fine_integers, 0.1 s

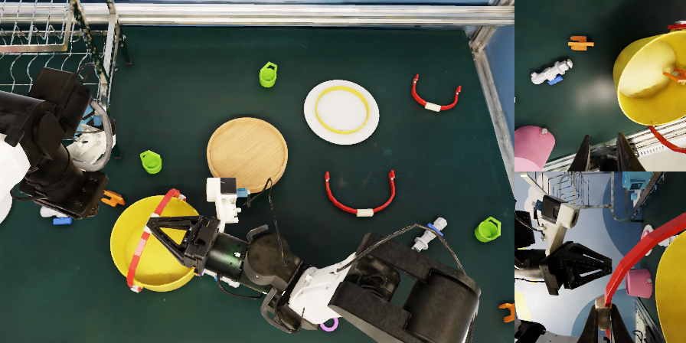R 239 113 167, 39 92 8, 3 7 -100, 12. L 272 223 171, -1 -5 -100, -40 -91 5, 25. Camera -4 4 866, 43 -6 -90, -3 -100 5
23945,11272,16717,-14716,3035,-3253,1197,27174,22315,17069,30200,-6369,58,2461

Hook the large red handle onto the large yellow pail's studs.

24274,12172,16793,-15695,3212,-3160,0,27163,22318,17056,30200,-6369,50,2572
